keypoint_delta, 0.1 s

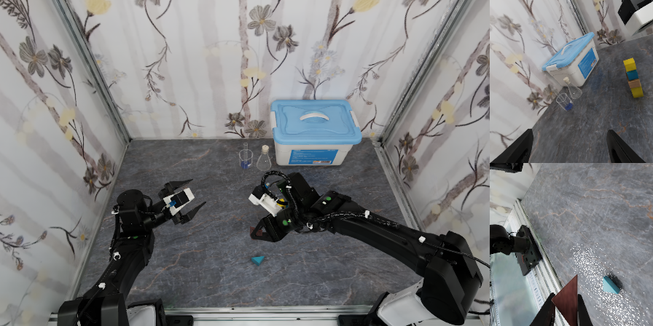R 36 722 335, -72 69 -4, 51 57 64, 19. L -144 673 438, 76 12 64, 50 51 -70, 74. Camera 905, 0 77 63, 100 0 0

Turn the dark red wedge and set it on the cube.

R498495514504490463492489454 L519509474512503464527500483
